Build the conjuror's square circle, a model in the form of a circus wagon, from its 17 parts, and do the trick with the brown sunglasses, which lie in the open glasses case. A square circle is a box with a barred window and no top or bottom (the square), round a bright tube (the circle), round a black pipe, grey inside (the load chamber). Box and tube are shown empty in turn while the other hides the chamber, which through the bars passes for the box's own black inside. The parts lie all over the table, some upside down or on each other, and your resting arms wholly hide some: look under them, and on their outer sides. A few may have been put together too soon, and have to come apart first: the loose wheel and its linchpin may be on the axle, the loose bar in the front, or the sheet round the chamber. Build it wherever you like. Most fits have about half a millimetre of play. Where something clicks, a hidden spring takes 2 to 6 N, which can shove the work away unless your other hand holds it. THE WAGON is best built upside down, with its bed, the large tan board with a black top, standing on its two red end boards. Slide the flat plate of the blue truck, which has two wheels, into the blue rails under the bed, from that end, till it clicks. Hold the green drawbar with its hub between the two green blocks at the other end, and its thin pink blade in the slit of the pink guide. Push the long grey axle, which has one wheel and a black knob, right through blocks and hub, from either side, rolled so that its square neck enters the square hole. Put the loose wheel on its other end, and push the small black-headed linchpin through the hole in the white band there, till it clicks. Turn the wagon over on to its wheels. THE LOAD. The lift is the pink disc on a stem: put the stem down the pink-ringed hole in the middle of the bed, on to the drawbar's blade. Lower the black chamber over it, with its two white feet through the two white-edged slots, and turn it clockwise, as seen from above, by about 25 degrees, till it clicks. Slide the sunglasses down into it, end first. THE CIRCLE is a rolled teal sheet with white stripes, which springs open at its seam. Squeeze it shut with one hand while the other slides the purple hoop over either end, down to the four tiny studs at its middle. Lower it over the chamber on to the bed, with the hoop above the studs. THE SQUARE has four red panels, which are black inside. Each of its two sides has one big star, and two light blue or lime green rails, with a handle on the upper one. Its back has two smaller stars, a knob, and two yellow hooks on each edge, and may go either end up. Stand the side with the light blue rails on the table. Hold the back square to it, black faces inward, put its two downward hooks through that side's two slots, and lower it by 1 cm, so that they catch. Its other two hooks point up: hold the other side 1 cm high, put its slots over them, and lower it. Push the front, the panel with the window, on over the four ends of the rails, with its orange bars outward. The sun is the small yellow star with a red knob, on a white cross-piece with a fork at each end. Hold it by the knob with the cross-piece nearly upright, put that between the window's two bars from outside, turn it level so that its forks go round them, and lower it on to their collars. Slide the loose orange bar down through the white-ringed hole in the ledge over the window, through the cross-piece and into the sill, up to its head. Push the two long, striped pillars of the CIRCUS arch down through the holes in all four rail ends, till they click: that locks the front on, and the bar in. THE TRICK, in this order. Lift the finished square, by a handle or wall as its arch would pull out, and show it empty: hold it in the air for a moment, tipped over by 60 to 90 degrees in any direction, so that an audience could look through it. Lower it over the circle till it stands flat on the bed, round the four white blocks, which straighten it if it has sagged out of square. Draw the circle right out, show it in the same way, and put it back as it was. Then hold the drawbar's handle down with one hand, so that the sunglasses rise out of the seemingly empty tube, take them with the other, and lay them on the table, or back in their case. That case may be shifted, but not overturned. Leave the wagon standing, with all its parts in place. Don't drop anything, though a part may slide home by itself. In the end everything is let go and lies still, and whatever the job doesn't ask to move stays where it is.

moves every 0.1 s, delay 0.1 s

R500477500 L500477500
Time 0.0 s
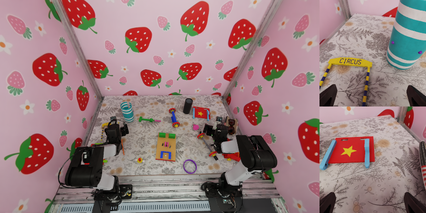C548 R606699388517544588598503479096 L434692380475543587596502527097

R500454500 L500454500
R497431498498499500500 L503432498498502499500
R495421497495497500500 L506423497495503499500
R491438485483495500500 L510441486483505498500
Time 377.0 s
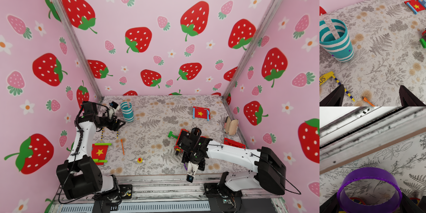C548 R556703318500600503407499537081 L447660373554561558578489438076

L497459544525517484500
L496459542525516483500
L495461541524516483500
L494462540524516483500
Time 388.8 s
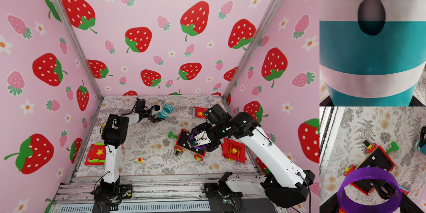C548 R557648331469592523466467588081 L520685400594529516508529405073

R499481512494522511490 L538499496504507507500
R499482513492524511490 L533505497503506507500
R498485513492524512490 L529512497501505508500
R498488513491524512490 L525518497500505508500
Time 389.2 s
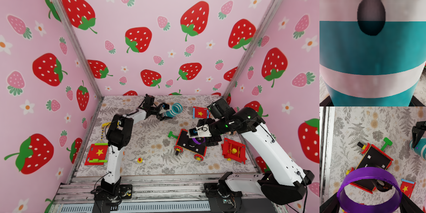C548 R557644335467591524486470594081 L531680399594532512500535406073

R498489513491524512490 L523519498500504507500
R497490514490524512490 L521517498500504506500
R497492514490524512490 L519515498500504506500
R497494514490524513490 L519513499500504505500
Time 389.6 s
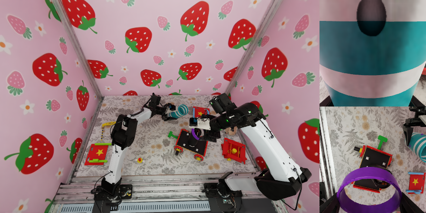C548 R557641339464590524511479597081 L539681397592538509494536407073

R498495514490524513490 L518512499500504505500
R497494515491524513490 L518513499500504505500
R496493517491524513490 L519515498500505505500
R495493518492524513490 L513516499499504504500
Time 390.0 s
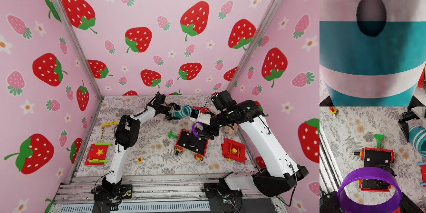C548 R559641343462590522538493592081 L546679397591541506489538408073

R495493519492524513490 L506517499499503503500
R496493519492524513490 L500517500498501502500
R496493520492524513490 L498515502
R496493520493524513490 L499514502
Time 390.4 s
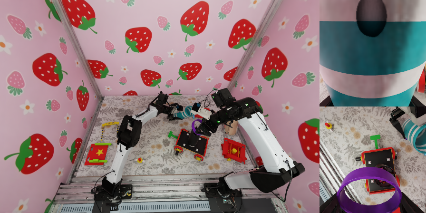C548 R559642346460589522556505582081 L548680396590543505487538408073

R496493520493524513490 L499514502
R496492520493524513490 L499514502
R496492521493524513490 L500510501
R497492521493524513490 L501503500
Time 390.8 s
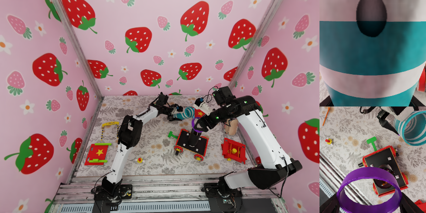C548 R559642351458588522575520563081 L548684396589545504486536408073

R497492521493524513490 L501497500
R497492521493524513490 L501495500
R497492522493524513490 L501495500
R497492522493525513490 L501495500
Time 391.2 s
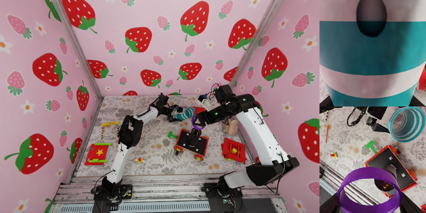C548 R560642355456587523584531544081 L548685396589545504486536408073

R498492523493525512490 L501495500
R498492522494525512490 L501495499
R498492523494524513490 L501496499
R498494523494524513490 L500497500
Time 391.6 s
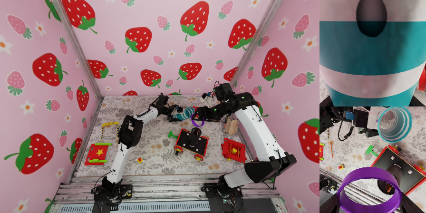C548 R560642359454585525589542520081 L548685396590544504486536408073

R499495523493524513490 L500497500
R498496523493524513490 L500497500
R499497523493524513490 L500497500
R499498523494524513490 L500498500
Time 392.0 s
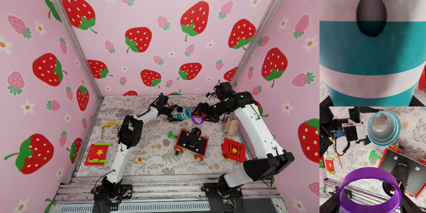C548 R560642364452583528585552491081 L548684396590544503486536408073

R499500524493524513490 L500498500
R499504524493524513490
R500506524492524514490
R500509523492524514490
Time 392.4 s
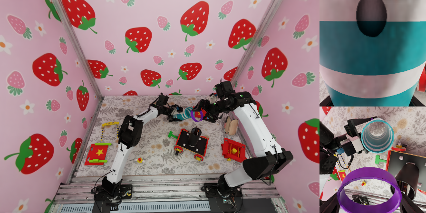C548 R561643368450581531576558470081 L549684396590544503486537408073

R500508524493524514490
R499509524494524515490
R500509525495524515490
R501510525496524516490
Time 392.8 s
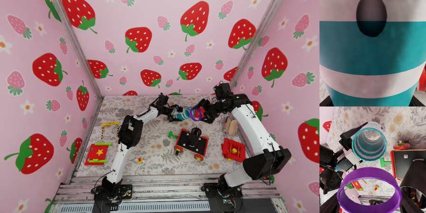C548 R561647372449579533560561447081 L549684396590544503486537408073

R501507525497523516490
R500504524499522515490
R500500522501520514490
R500497519502517512490
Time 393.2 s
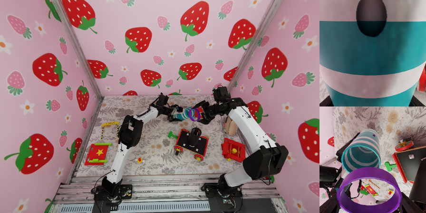C548 R562655377448577537536560429081 L549684396590544503486537408073

R501493515504512509490
R501491514505510508490
R501493513504510508490
R502495512503510508490
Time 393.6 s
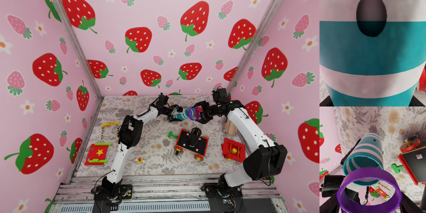C548 R561657380447574541524560424081 L549684396590544503486537408073

R502496512503510507490
R502496512503510507490
R501494510504507505490
R502492508505505504490
